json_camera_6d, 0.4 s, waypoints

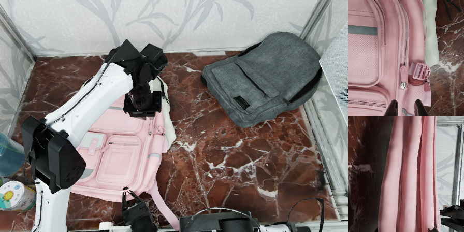R -133 229 705, -47 -69 54, -9 -57 -81, 40. L -79 1 737, 8 49 87, 100 -3 -8, 18. Camera 789, -2 -48 -87
{"right": {"position": [-0.133, 0.229, 0.705], "rotation": [-0.877, 0.434, -0.208, -0.092, -0.574, -0.814], "gripper": 0.040}, "left": {"position": [-0.079, 0.001, 0.737], "rotation": [0.014, -0.874, 0.486, 0.996, -0.028, -0.079], "gripper": 0.018}}

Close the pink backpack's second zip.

{"right": {"position": [-0.134, 0.229, 0.705], "rotation": [-0.876, 0.435, -0.208, -0.092, -0.574, -0.814], "gripper": 0.001}, "left": {"position": [-0.079, 0.008, 0.751], "rotation": [0.024, -0.846, 0.533, 0.996, -0.023, -0.082], "gripper": 0.018}}
